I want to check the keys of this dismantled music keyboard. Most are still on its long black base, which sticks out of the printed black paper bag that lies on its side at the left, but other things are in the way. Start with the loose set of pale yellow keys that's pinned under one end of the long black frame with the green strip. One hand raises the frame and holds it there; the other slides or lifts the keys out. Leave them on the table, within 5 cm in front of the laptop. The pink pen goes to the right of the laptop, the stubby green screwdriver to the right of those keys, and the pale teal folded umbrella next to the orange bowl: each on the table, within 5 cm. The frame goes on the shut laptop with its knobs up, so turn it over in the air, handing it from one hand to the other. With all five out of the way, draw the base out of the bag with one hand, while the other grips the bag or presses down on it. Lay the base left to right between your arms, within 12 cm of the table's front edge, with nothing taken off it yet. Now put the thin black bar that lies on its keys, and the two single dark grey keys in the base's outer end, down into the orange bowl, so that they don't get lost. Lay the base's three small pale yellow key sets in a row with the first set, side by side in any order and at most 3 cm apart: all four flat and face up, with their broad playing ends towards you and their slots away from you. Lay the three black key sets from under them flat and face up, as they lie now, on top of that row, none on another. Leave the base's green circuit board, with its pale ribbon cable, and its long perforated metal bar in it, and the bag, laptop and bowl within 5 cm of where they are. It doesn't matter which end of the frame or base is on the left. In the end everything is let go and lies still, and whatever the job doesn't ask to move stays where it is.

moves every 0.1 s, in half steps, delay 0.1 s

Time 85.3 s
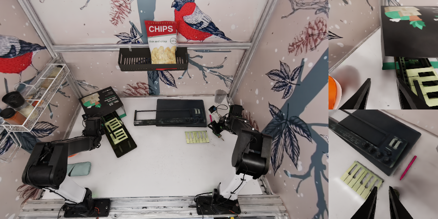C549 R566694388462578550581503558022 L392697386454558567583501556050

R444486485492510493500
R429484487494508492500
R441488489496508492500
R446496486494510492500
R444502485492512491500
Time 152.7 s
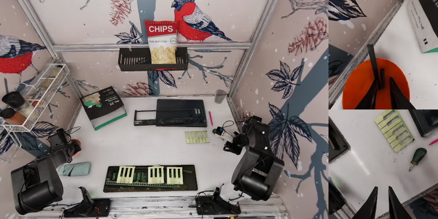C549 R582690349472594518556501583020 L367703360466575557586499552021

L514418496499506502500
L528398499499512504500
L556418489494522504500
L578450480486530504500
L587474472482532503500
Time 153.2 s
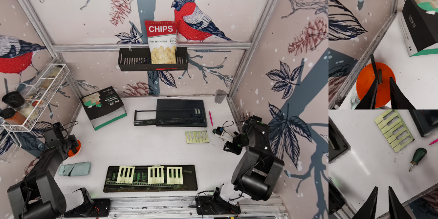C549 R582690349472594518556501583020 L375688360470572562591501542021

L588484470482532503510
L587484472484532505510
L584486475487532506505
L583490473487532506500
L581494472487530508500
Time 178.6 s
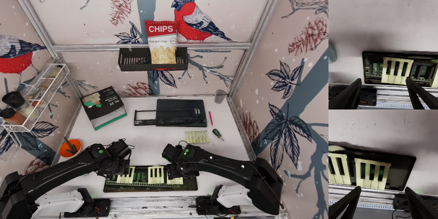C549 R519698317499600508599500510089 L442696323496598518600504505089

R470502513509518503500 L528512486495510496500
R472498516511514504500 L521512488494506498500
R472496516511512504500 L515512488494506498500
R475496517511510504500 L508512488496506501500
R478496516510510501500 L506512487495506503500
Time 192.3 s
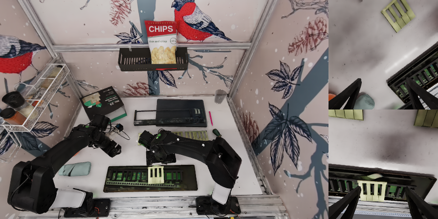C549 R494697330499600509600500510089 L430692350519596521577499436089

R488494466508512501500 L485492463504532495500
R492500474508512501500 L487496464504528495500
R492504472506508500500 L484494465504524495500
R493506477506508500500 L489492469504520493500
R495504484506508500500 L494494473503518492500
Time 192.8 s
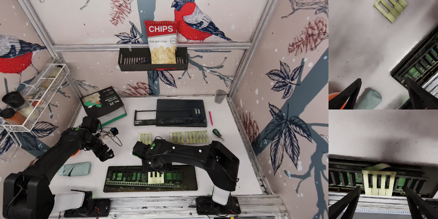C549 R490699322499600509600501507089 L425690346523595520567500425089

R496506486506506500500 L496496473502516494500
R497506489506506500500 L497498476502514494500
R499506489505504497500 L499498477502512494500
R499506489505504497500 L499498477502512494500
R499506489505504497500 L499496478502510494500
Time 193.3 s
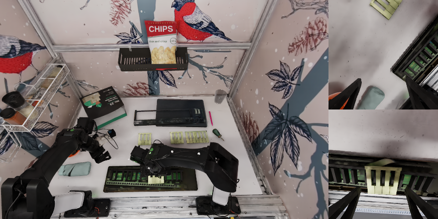C549 R489700320498600510600502506089 L423690345524595519562500422089

R502506494505504497500 L503498480502508494500
R505506497506504496500 L506498483502506494500
R508504503506504496500 L508500484502504494500
R508504501506504496500 L509500486500504494500
R508502503506504496500 L509500486500502494500
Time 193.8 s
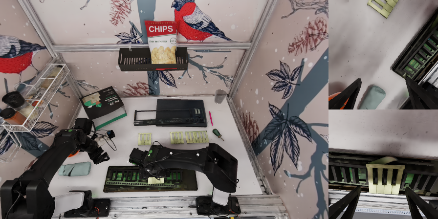C549 R488700319498599510600502506089 L423690344525595519560500420089

R508502501506504496500 L508500488502502494500
R508502503 L506500489
R506502500 L504498495
R506500502
hold
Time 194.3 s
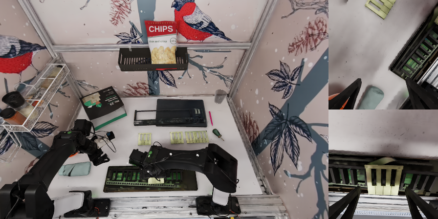C549 R488701319499599513600500504089 L423689342528594519559499419089

hold
hold
hold
R501510496
R501518496
R499522497
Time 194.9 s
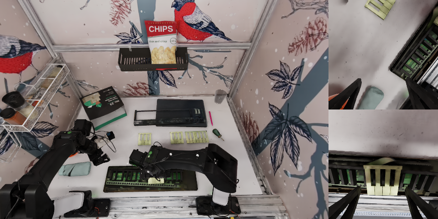C549 R490702319500599512600499504089 L424689342528594519559499419089

R492522499
R487520500
R487518500501502504500
R487518500
R489516503
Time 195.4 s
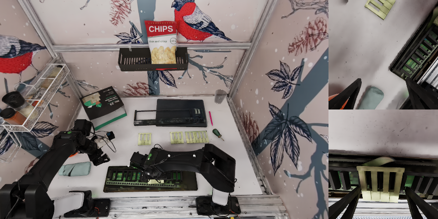C549 R489705318501599512600499504089 L424689342528594519559499419089

R491514501
R494512500
R496512501
R496512501
R496512501
R496510501
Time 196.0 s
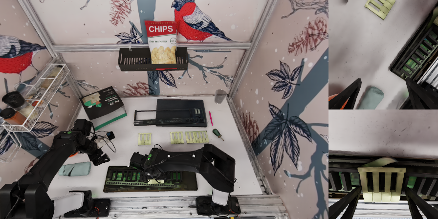C549 R489707318501599512600499503089 L424689342528594519559499419089

R496502501
hold
R498502499499500502484
R498502499499500502484
R501500498498500499490
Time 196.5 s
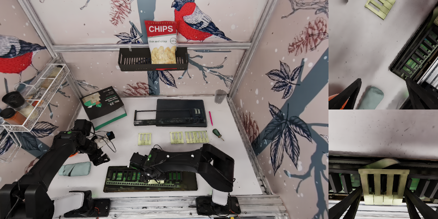C549 R488707319499599513600501503080 L424689342528594519559499419089

R503500499498500499493
R503500499498500499493
R503500499498500499493
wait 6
R503500497
hold
R503474497
R503446499
R504432525
R500422557
R497440583506500506490
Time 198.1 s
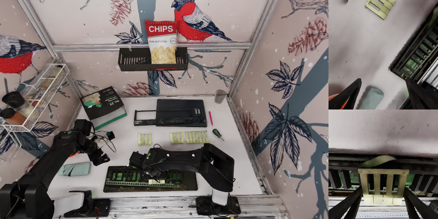C549 R489702320502600509600498503080 L423689342528594519559499419089

R502462594507498504490
R501480593505494504504
R494488568505492504500
R491486571507490504490
R488484580508490507490
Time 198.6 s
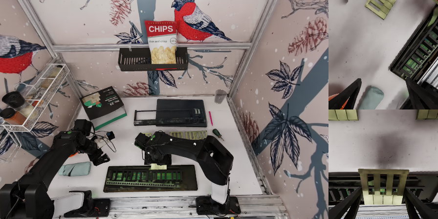C549 R493701335503600509600497500079 L423689342528594519559499419089

R484482598508492509504
R487482582508494507500
R488484580508494507490
R489484583508492507490
R489484597508492507504
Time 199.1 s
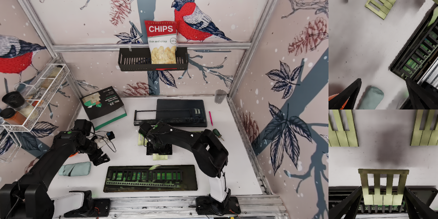C549 R493702349502600508600498501079 L423689342528594519559499419089

R492484580508494507500
R494486580509494505490
R492488582509494505490
R487492595509494505504
R491490577509494505500
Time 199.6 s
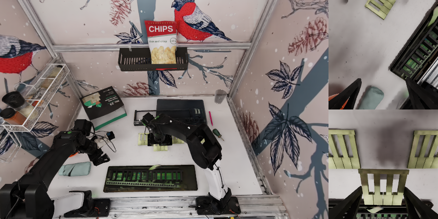C549 R493705364501600509600499502079 L423689342528594519559499419089

R497500565507494504490
R496506551507494504490
R489510551507494504504
R485510550509496505500
R484500547513496506490
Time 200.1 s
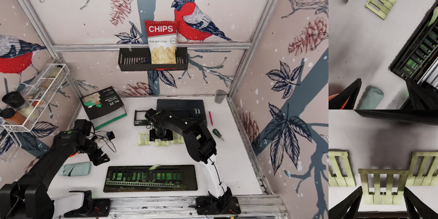C549 R496711371503600506600497503079 L423689342528594519559499419089

R484494543514498509490
R484492537514498509504
R483496532513498506500
R485502527511498506490
R488506523509498505490
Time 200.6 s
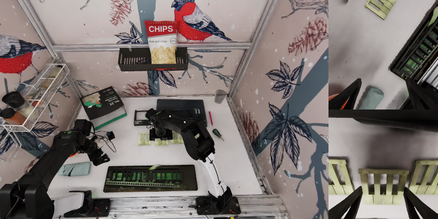C549 R495713374501600508600498503079 L423689342528594519559499419089

R489508521509498505504
R491504520509498503500
R492500518509498503490
R492496518509498503490
R492496518508498503504
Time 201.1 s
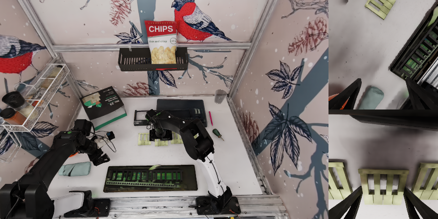C549 R495715374501600508600499503079 L423689342528594519559499419089

R492496518508498503500
R492496518508498503490
R494496517508498503490
R496496513506500502504
R499496510
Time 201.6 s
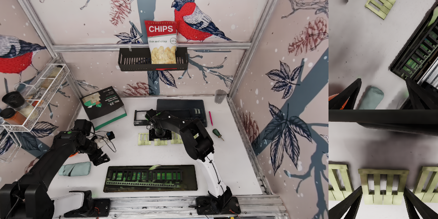C549 R494715376499599510600501504079 L423689342528594519559499419089

R503496505503500499490
R503496503
R503496503501500498504
R501496503
R501496503500500500490
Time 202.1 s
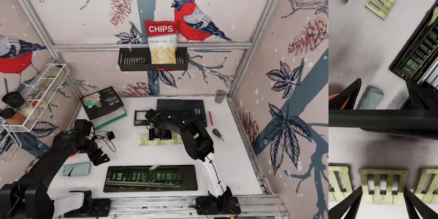C549 R494715376500599511600500504079 L423689342528594519559499419089

R499496502
R497496501502500501504
R497496501
R497496501502500501490
R497496501
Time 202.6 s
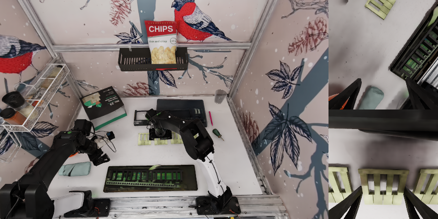C549 R494715376500599511600500504079 L423689342528594519559499419089

R498496499499500502504
R498496499
R497496501499500502490
R497496501
R496496501501500503504
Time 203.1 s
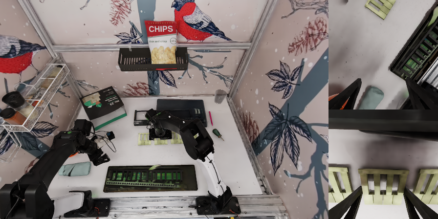C549 R494714377500599512600500504079 L423689342528594519559499419089

hold
R499500497500500500490
R501500496498500499514
R501500496498500499511
R501500498500500500508
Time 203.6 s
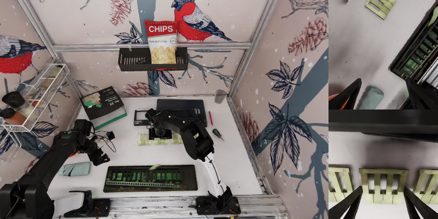C549 R494714377499599512600500504088 L423689342528594519559499419089

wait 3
R501472498 L507504492500506500500
R501444498 L515508486501512498500
R504420489501490503500 L522512478501518498500
R505404478504480506500 L525512475501520496500
R512410458506466506500 L527506475504522495500
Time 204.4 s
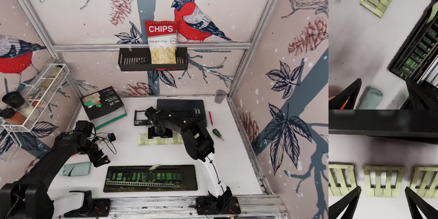C549 R494708376499599512600500507089 L425692340528595516555498416089

R516424444508454509500 L529504476504522493500
R520450433506446506500 L534502475504524493485
R511466434508442509500 L534502475503524492485
R504474438509440511486 L534502475503524492492
R499476441510438514486 L532502473503522492500
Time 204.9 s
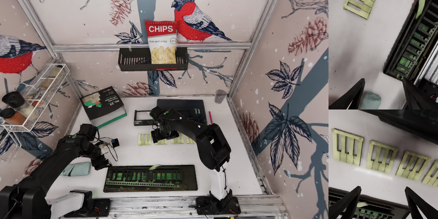C549 R501697362492599513593503538079 L430693335532594513542498409075

R499478441512438515492 L533502471503522492500
R499482439514438515500 L533500471503522492500
R500486437514438515500 L532500473503522492500
R498488436513438517500 L532502473503522492500
R498488438513438517500 L530504472503522492500
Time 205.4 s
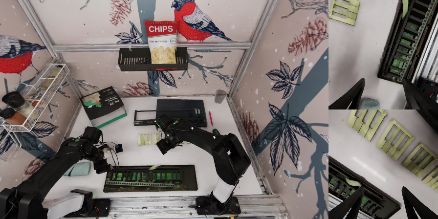C549 R506696349481597513574505567075 L435695330534593509530498405075

R498490436511438516500 L530504472503522492500
R496492435511438516500 L530506474503522492500
R499494434511438516500 L532508475503522491500
R499500432511436516500 L530510474501522490500
R500502430511436516500 L530510474501522490500
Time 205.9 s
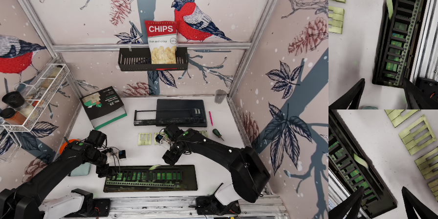C549 R509696338472596510549505587075 L439697326537593505519498402075

R498508436509440516500 L528510478503522492500
R496510444508446515500 L526508479503520492500
R494510454508454513500 L522506484503516492500
R490504467506466513500 L516502489503510492500
R490502473504472512500 L516502489501510492500
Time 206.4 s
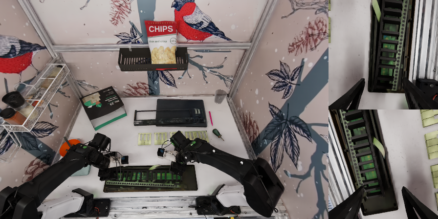C549 R512698328465594504520503598075 L442699323538592502508498400075

R489502475504474512500 L515502488501510492500
R492506474503476509500 L515502488500510494500
R494506475501478509500 L515502488500510494500
R491504476501478509500 L515502488500510494500
R494504475503480509500 L513504487500508494500
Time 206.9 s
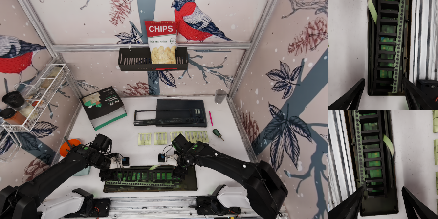C549 R512700325464593502510502599075 L444700322539592501504499400075

R494504475503480509500 L513504485497508495500
R492502478501484509500 L511502487497506495500
R490500486499488508500 L509500491499506496500
R489498490499492508500 L509500492497504495500
R491500491497494508500 L507500492497504495500
